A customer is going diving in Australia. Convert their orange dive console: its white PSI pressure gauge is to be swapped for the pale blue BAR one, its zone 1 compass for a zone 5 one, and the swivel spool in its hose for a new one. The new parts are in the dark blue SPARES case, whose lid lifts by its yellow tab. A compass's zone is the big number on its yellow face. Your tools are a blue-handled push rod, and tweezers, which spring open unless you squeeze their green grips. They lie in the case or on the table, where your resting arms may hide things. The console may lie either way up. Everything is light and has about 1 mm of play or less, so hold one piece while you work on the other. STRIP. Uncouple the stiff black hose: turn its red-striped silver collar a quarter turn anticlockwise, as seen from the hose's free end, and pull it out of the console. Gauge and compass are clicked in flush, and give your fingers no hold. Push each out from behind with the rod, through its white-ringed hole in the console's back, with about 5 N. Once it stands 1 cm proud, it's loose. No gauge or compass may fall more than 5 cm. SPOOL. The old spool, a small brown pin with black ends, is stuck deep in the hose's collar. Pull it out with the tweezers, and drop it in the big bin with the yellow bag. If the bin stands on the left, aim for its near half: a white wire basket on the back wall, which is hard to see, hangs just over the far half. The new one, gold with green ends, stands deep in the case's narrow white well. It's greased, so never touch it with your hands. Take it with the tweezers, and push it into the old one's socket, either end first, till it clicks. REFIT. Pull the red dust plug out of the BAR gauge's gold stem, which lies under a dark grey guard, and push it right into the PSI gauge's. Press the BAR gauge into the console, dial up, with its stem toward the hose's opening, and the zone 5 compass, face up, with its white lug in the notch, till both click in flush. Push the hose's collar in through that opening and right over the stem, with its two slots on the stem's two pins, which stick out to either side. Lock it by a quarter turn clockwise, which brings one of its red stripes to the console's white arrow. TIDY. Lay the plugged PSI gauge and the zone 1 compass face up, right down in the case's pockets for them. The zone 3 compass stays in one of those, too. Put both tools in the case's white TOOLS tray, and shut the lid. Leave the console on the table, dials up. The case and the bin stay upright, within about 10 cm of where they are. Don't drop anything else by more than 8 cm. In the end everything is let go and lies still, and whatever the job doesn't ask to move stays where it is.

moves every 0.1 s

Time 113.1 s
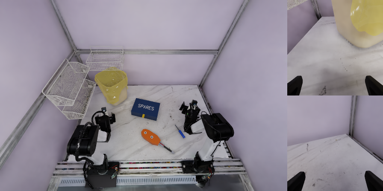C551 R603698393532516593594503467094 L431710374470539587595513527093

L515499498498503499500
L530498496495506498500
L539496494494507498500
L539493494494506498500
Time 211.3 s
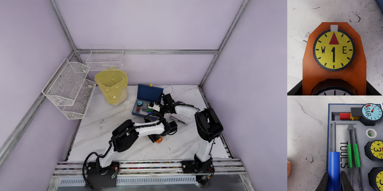C551 R526710376437576518525498597016 L526718336479594528574497567068

L480517501502498512490
L480517501503498512490
L479518501503498512490
L478520500502499512490
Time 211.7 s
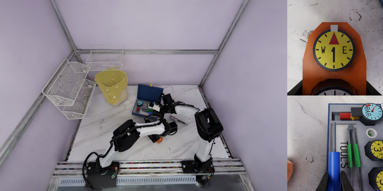C551 R526710376437576518525498597016 L527720337480594528573496568068

L477519500502499513490
L476517499502499513490
L475515499502499514490
L475513499502499513490
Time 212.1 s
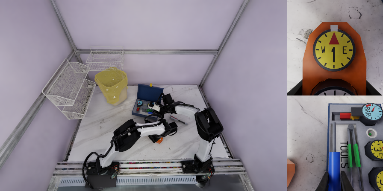C551 R526710376437576518525498597016 L527721337480594528573495568068

L474513499502499514490
L474513499502499514490
L476511500502500513490
L481505501502500510490
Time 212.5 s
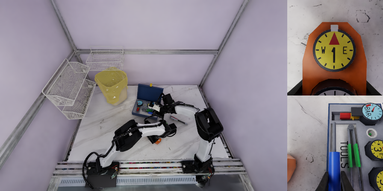C551 R526710376437576518525498597016 L523724336473592529573500568068

L486503500501500507490
L492501500501500504490
L496500500
L496500500
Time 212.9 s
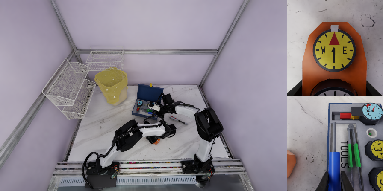C551 R526710376437576518525498597016 L521724337470591530573501569068

L497500500
L497500500
L497500500
L497500500
L497500500
L497500500
L497500500
L497500500
L497500500
R500504501499500499490 L497500500499500501526
R500508502 L497501500499500501526
R500512503498501498490 L498500500499500501523
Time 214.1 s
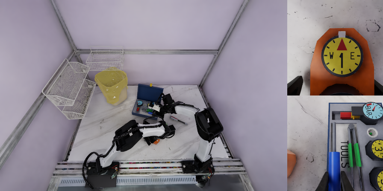C551 R526711376437576517525499597016 L518724336466589530573505568092

R500515504498501497490 L508500501499499496500
R500516505498501497490 L512486502501500492500
R500515506499501497490 L512471502502500489500
R499510507 L512468501503500489500
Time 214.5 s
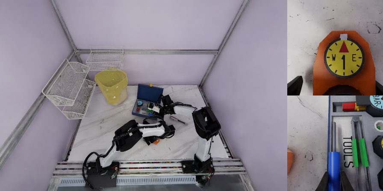C551 R527716375439578514525502597016 L518723336466589531573505568092

R499505507 L509457505504503487500
R499501508 L505453508504505488500
R499501508 L494460517504512490500
R499501508 L484470526504517493500
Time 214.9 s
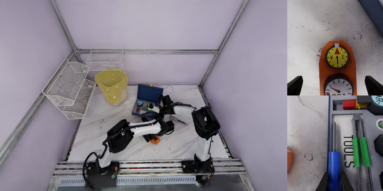C551 R527716375439578514525502597016 L516712339474590535577498563092

R499501508502501498514 L479480534504522495500
R499501508502501498512 L484483539505525494500
R499501506502501499510 L498484532506521493500
R499501502 L501483532507523492500
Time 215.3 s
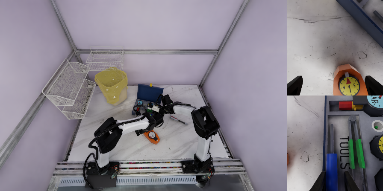C551 R527716377440578516526500597027 L504710347478590538587501549092

L501482536507525492500
L502483529506521492500
R500486499502500502500 L503481533507520491488
R500471499504500504500 L507481532507523490488
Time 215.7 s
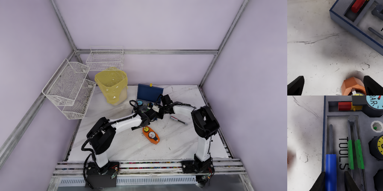C551 R526716377440578517526500597027 L497709355483589542594503533084

R500466499505500504500 L509484528506521490493
R505456493506500505500 L507481534506523490491
R511451486506501506500 L509480539507526490491
R520461474503501503500 L510480538507527490494
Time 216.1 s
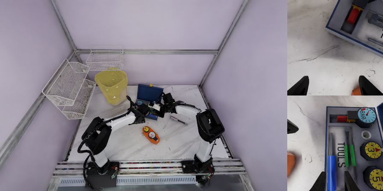C551 R527706376438575522526494596027 L491709363490590542599504516073

R527477463499501501500 L513479537508526489500
R532490459496501499500 L518478534509526489500
R526497468496501498500 L522477527509520489500
R520496466496500498500 L522477529509521489500
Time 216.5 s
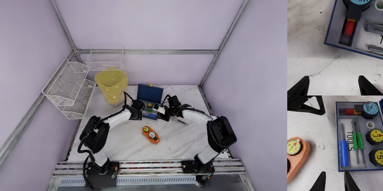C551 R534702366439576521528496596027 L489709369498591542600503497072

R516495461497500498500 L522477533510522489500
R516496458497501497500 L520476537510521489500
R506496457496501497500 L523475541511521489500
R494496456496501497500 L527476543511523489500
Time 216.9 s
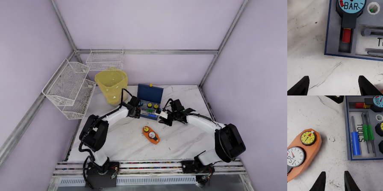C551 R537701355441578520527496596027 L488708375506591541598502482072

R489500457495502496500 L528477542511523489500
R486501458495504496526 L527477541511522489500
R484501462495506496526 L528476541512522490500
R481501463495506497515 L529475541512522490500
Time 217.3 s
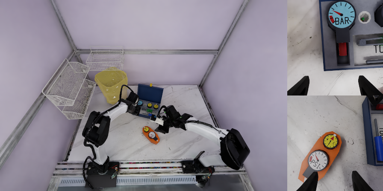C551 R529701342444582516524498597053 L489708382514591539594500465072

R489501474496507498500 L527475535512518490500
R494512484499507501518 L527475539512521490500
R496521491502507505518 L526475543512524490500
R497518495503505506510 L525476540511520490500
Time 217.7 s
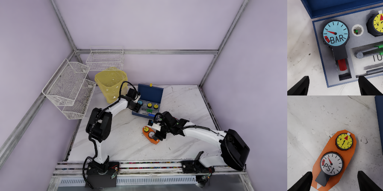C551 R527708335447583515528500596070 L491707391522590539587500451072

R495504499504504506500 L524478536510521491500
R493491506505503507500 L525479531510521491500
R495490505504502505500 L525478533510521491500
R498493502502502504500 L522478526509516491500
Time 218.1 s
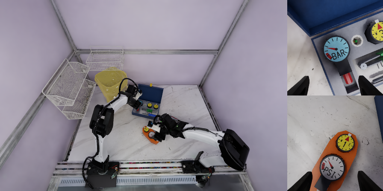C551 R525708335445581519530498595071 L492708398528589536579500438072

R500494500501501503500 L520483521510512490500
R500495499 L521486516510509490500
R501497499 L521488517510507490500
L520491517510506490500
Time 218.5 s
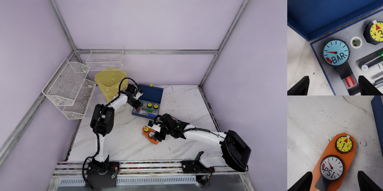C551 R525707336443580520531497595071 L493708399530589535575500434072

L519493518511506489500
L519493518511506489500
L519492520511505489500
L519487520511505489500
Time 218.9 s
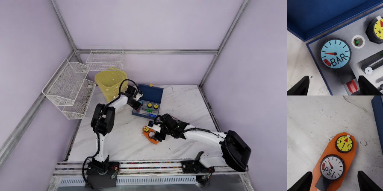C551 R525707335443580520531497595071 L493712399531588535574500433072

L519484519511504489500
L519482517510504490500
L518482517510504490500
L518482516510504490500
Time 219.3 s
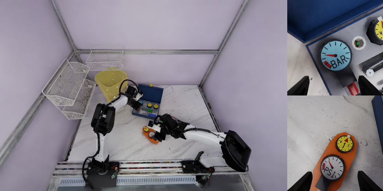C551 R525707335443580520530498595071 L494712399532588536574500432072

L518482516510504490500
L516483515509504491500
L513485513508503493500
L509487510506502495500
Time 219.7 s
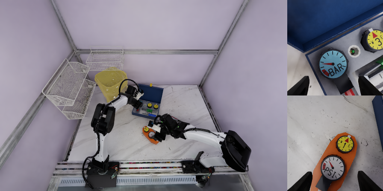C551 R525707335443580520530498595071 L497710402539584539572499430072

L505490508505501497500
L503493505503500498500
L501495504
L500497502
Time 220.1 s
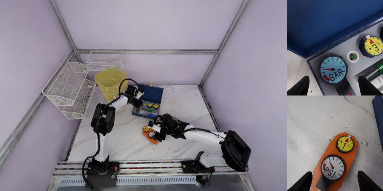C551 R525707335443580520530498595071 L498709403541581541571499430072

L499498501
L499498500
L499498500
L499498500
L499498500
L499498500
L499498500
L499498500
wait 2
R499505500 L500503502499500501500
R498510500499501498500 L501508504
R497514500 L503512505498500502500
R496517501498502497500 L503519506497500502500
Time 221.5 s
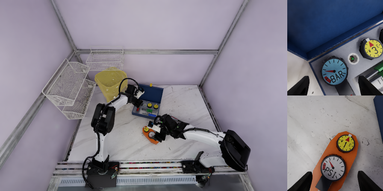C551 R525709335444580519530499595071 L499708405541581542571500430072

R496515501499502498500 L502520503497500502500
R497514502499502498500 L502523501496500503500
R497512503500502498500 L502521501496500503500
R497513503499502497500 L503521503496501503500
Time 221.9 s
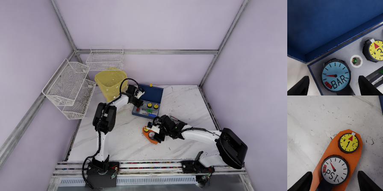C551 R524712334445581517530500595071 L499710406541582541571499430072

R497514503499502497500 L503519501497501503500
R497514503499502497500 L502516499497500502500
R496513504500503497500 L501513498498500502500
R497511503500502498500 L501513498498500502500
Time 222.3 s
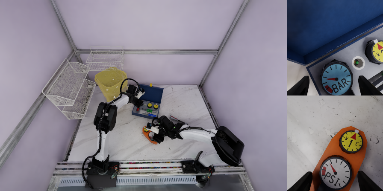C551 R524715334447583516530501595071 L499712406541582540571499430072

R497508503 L501513498498501502500
R498505504 L501513498498501502500
R499505503 L501512498
R499505503 L501509498
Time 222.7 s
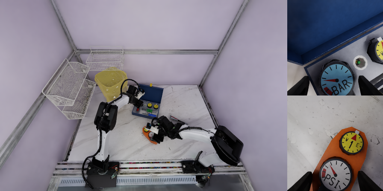C551 R523715334446583516530501595071 L499714406540583539571498430072

R499506503 L500504499
R500505502
R499502502
hold
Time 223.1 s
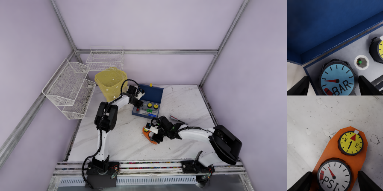C551 R523716335447583517532500595071 L499715406539583539571499430072

hold
hold
R501501500500501499460 L500500500500500500460
R501501499500500499460 L500500500500500500460
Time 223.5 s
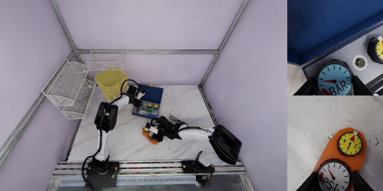C551 R523716335447583518532500595052 L499715406540583538571498429052

R501501499499500499460 L499500500500499501460
R501501499499500499460 L499500500500499500460
R501501499499500499460 L499501500500499500460
R501501499499500499460 L498500501500499500460
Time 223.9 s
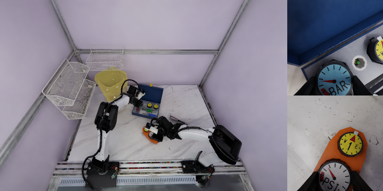C551 R523717335447583518532500595051 L500715406540583538571499429051

hold
hold
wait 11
R501495499501500501490 L500495500
R501489499502500503490 L500489500501500499490
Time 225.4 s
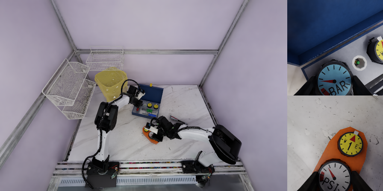C551 R523717335448583518532500595051 L499715406540583538571498429051

R501482499503500505490 L500483500502500499490
R500477500504500506490 L500477500503500499490
R498466502507500510490 L500466500505500498490
R495458504509501513490 L500454500507500497490
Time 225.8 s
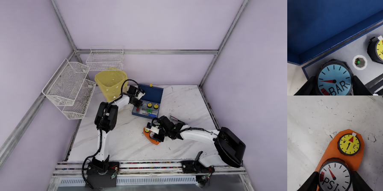C551 R525712334447583519532499595051 L499714406539584538571499430051

R497458509508504512490 L501440500509500495490
R499462514507508510490 L502429501511500493490
R500471514505508508490 L502436501510500493490
R503474522504514505490 L501449493507496489490
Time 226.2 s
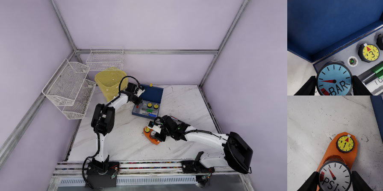C551 R526707334446581522537500593051 L499702406541580544572501431051

R505473530504520504490 L500461485504492484490
R507473537504525503490 L499469477502488480490
R508474540504527503490 L500468478503486476490
R510481540503528502490 L503464482505485473490
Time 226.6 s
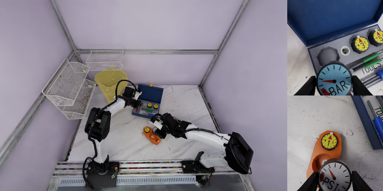C551 R530705340455583531556500583051 L496702395543577546580490441051

R512488539502528501490 L504461485506484472490
R513495539501528501490 L504460486507484471490
R513497539502529501490 L505460486507484471490
R512500540502528501490 L505461485507484471490
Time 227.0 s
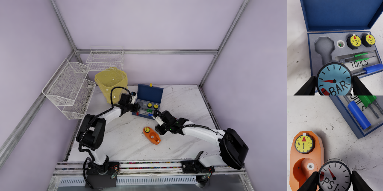C551 R536709347469588536575499566051 L494701387548569554587473459051

R511501540503528501490 L506461485507484472490
R508502537504524502490 L505461485507484472490
R505502532506520503490 L505461486507485473490
R500496526507513504490 L505463495508489479490
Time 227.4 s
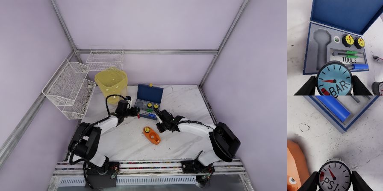C551 R541715352483591537587497548051 L493699378551560562585454475051

R495495524509508505490 L504464497508489481490
R493495522510505506490 L503466497508490482490
R492496521510504506490 L502469493507490483490
R493497518509503506490 L502470497508493485490
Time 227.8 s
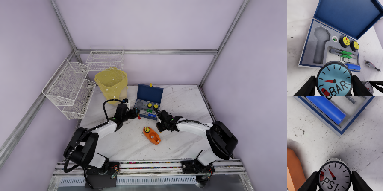C551 R541717354484591539589497545051 L493698374551554567581444484051

R495499516508502505490 L504470503509495489490
R496500515507502505490 L504471506509498492490
R496500515507502505490 L505472506509499494490
R495500515507502505490 L504473505508500495490
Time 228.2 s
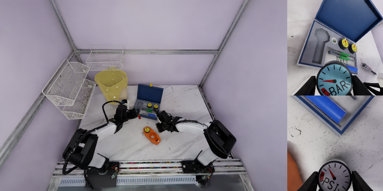C551 R541719355483590539590497544051 L493697374550552569579440487051

R495500514507502505490 L504474505508501496490
R496500513507501504490 L505475505508501496490
R497500511506501503490 L505477505508501496490
R498499510505501503490 L504483504506501497490
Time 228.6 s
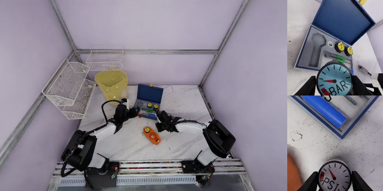C551 R540720356482589542590498544051 L493692375551547572578439484051

R499499509505501502490 L503490503503501498490
R500499508504501502490 L501495501
R500499508504501502490 L501497501
R500499507504501502490 L501498501
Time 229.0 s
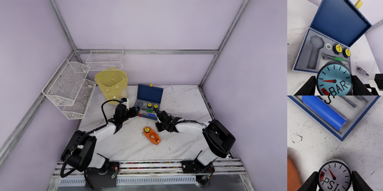C551 R540720357481588543590498544051 L493691375552545573577439483051

R500499506503501501490 L501498501
R500499504 L501498501
R501499502 L501498500
hold
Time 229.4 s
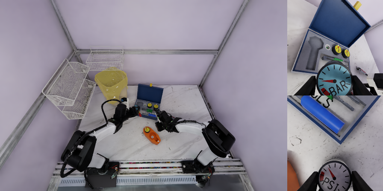C551 R539720358480587545590498543051 L494690376552545573577439483051

hold
hold
R501499500500500500522
R500499500500500500522
